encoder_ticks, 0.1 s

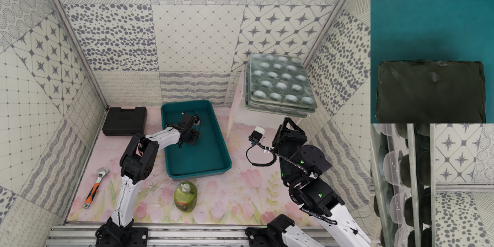R joints 30 39 51 -7 42 -92, 270 -282 409, 98 -21 3, -3 0 100, 37. L joints -32 128 93 -20 -1 1, 475 18 43, 49 -29 -82, -52 -85 -1, 51. Camera -119 55 884, 64 0 -77, 0 -100 0
2394,2496,2623,1966,2523,997,37,1688,3503,3108,1819,2036,2059,51

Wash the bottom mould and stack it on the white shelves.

2404,2484,2603,1979,2550,986,37,1688,3507,3088,1833,2035,2060,50
